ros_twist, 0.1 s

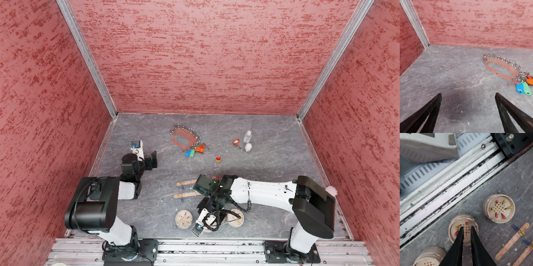R 90 26 68, -29 31 -91, 60 80 8, 12. L 388 308 98, 93 -2 -37, 0 -100 7, 92. Camera -124 56 882, 63 -1 -77, 1 -100 1

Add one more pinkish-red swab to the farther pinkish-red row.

right_twist: {linear: {x: -0.003, y: -0.003, z: -0.022}, angular: {x: 0.00, y: 0.00, z: 0.00}}
right_gripper: {position: 0.013}
left_twist: {linear: {x: 0.000, y: 0.000, z: 0.000}, angular: {x: 0.00, y: 0.00, z: 0.00}}
left_gripper: {position: 0.092}
